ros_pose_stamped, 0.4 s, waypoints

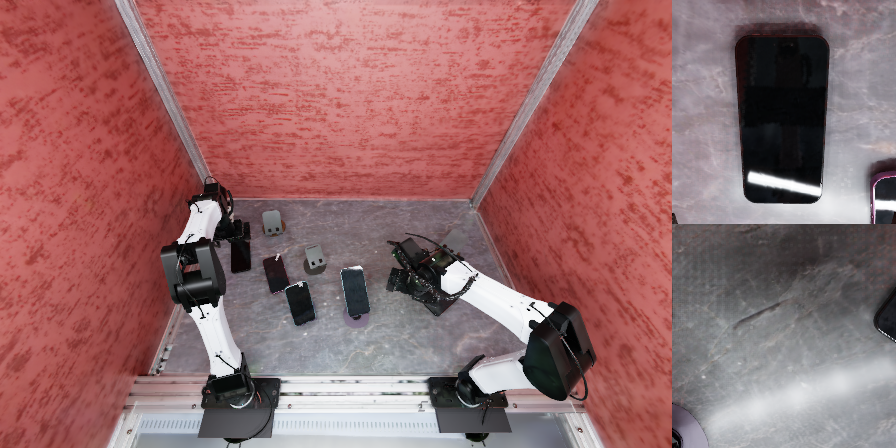R 248 -169 115, 23 -1 -97, -35 -93 -7, 95. L 437 406 111, 19 4 -98, 23 -97 0, 94. Camera -118 59 877, 64 -1 -77, 0 -100 1
right_pose: {position: {x: 0.2481, y: -0.1688, z: 0.1147}, orientation: {x: -0.977, y: 0.180, z: -0.117, w: 0.015}}
right_gripper: {position: 0.0947}
left_pose: {position: {x: 0.4374, y: 0.4060, z: 0.1112}, orientation: {x: -0.989, y: -0.115, z: -0.095, w: 0.011}}
left_gripper: {position: 0.0943}

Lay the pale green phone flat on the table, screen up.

right_pose: {position: {x: 0.2432, y: -0.0775, z: 0.1650}, orientation: {x: -0.963, y: -0.043, z: -0.264, w: 0.025}}
right_gripper: {position: 0.0954}
left_pose: {position: {x: 0.4374, y: 0.4061, z: 0.1114}, orientation: {x: -0.989, y: -0.115, z: -0.096, w: 0.011}}
left_gripper: {position: 0.0954}
